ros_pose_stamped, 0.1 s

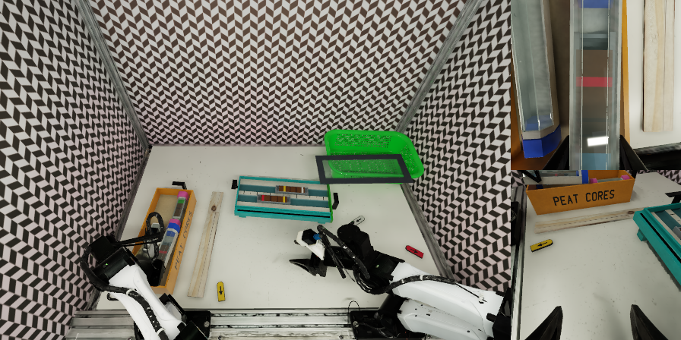R 171 -49 131, 30 84 -46, 94 -33 1, 56. L 129 367 108, 36 -6 -93, -12 -99 2, 37. Camera -129 80 883, 63 -1 -77, -1 -100 1
right_pose: {position: {x: 0.1714, y: -0.0489, z: 0.1314}, orientation: {x: -0.694, y: -0.497, z: -0.429, w: 0.297}}
right_gripper: {position: 0.0558}
left_pose: {position: {x: 0.1287, y: 0.3671, z: 0.1079}, orientation: {x: 0.980, y: -0.059, z: 0.187, w: 0.021}}
left_gripper: {position: 0.0366}

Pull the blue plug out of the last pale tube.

right_pose: {position: {x: 0.1667, y: -0.0419, z: 0.1118}, orientation: {x: -0.682, y: -0.522, z: -0.407, w: 0.310}}
right_gripper: {position: 0.0561}
left_pose: {position: {x: 0.1420, y: 0.3502, z: 0.1572}, orientation: {x: 0.963, y: -0.172, z: 0.206, w: 0.030}}
left_gripper: {position: 0.0249}
